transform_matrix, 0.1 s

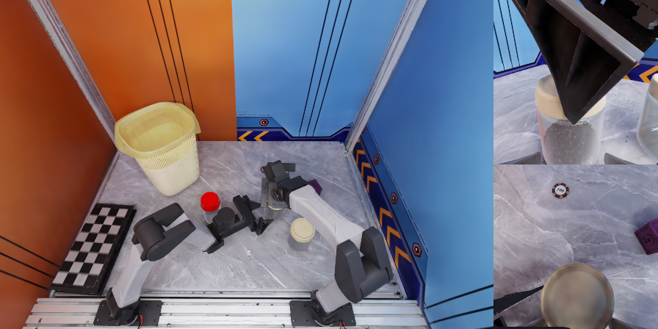R 322 -177 109, 53 -2 -85, -5 -100 0, 70. L 327 -140 39, 51 -86 -5, -86 -51 -1, 74. Camera -126 -67 881, 64 0 -77, 0 -100 0
right matrix: 0.846 -0.047 0.532 0.322 -0.042 -0.999 -0.021 -0.177 0.532 -0.004 -0.847 0.109; gripper: 0.070
left matrix: 0.020 -0.861 0.507 0.327 -0.051 -0.508 -0.860 -0.140 0.999 -0.008 -0.054 0.039; gripper: 0.074

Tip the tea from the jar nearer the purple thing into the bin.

right matrix: 0.860 -0.042 0.509 0.319 -0.039 -0.999 -0.018 -0.177 0.510 -0.004 -0.860 0.104; gripper: 0.060
left matrix: 0.008 -0.861 0.508 0.330 -0.027 -0.508 -0.861 -0.144 1.000 -0.006 -0.027 0.043
